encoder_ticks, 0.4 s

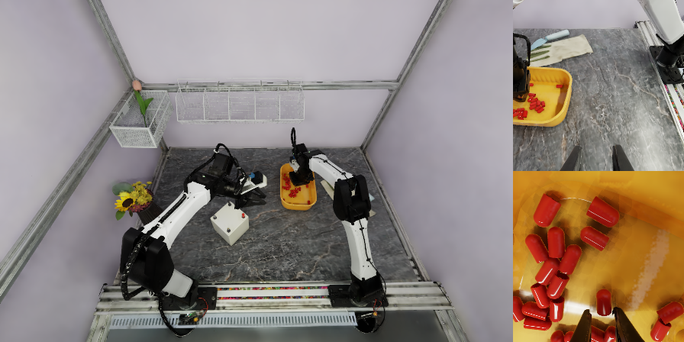R joints 18 136 115 -59 0 2, 481 -150 23, 17 6 -98, 26 -96 -1, 21. L joints -24 86 74 -43 54 50, 267 37 235, -4 -87 -49, -100 4 1, 22. Camera -124 60 877, 63 -1 -78, -2 -100 0
2253,3591,3354,1380,2049,2071,21,1777,3032,2889,1555,2668,2621,22

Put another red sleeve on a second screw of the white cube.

2253,3593,3339,1397,2049,2069,21,1777,3032,2889,1555,2668,2621,22
